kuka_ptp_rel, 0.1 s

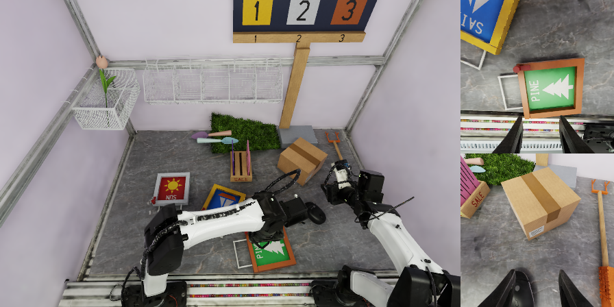R joints -9 63 35 -13 -19 -15, 327 -311 142, 76 19 -62, 23 -97 -1, 49. L joints -76 107 94 -71 -11 -75, 152 -43 136, 19 -3 -98, 7 -100 5, 41. Camera -117 64 877, 63 -1 -77, -1 -100 0

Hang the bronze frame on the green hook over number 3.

R: PTP_REL {A1 -1.37, A2 0.91, A3 0.07, A4 0.53, A5 -0.46, A6 -0.73}
R: GRIP(50.2)
L: PTP_REL {A1 -0.90, A2 1.75, A3 2.06, A4 -0.90, A5 -0.30, A6 -1.34}
L: GRIP(41.8)
